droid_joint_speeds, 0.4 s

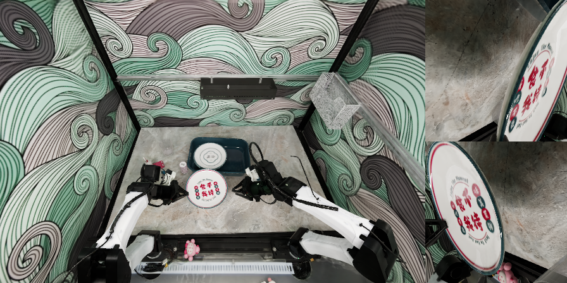R joints 38 67 47 -30 -27 64, 195 -50 169, 18 72 -67, -20 -64 -74, 25. L joints -1 59 38 -48 45 -30, 197 175 137, 22 -73 -65, 21 -61 76, 4. Camera -125 53 884, 65 0 -76, 0 -100 0

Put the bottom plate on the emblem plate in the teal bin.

[0.02, -0.01, -0.01, 0.01, 0.02, 0.02, 0.73, 0.00, 0.01, 0.00, 0.00, 0.00, 0.00, 1.00]
